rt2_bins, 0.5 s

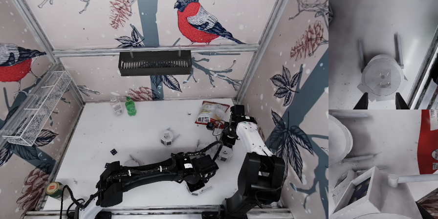R 359 -360 126, 30 2 -95, 88 -40 27, 78. L 144 -183 104, 10 -28 -95, -94 -34 0, 35. Camera -97 -62 895, 65 2 -76, 0 -100 -3

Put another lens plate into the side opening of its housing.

0 132 116 123 119 140 137 79 127 128 128 128 128 127 160
